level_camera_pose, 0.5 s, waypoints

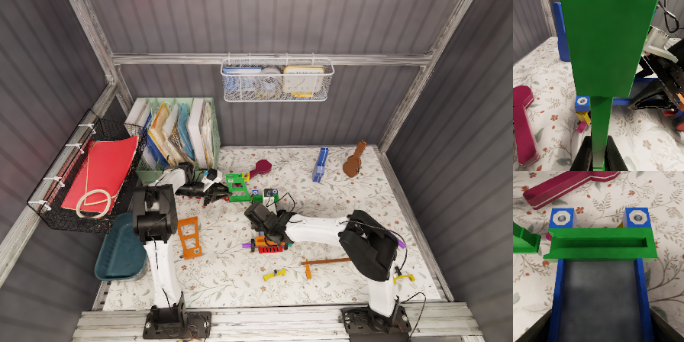R 40 839 456, -5 71 70, 100 1 6, 76. L -108 776 519, 97 25 6, 6 0 -100, 10. Camera 894, 0 78 63, 100 0 0
R510710364495571570600501506076 L473694380597525506506500400010

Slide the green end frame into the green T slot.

R510710364496571570600500506035 L475695380597525505505500400000
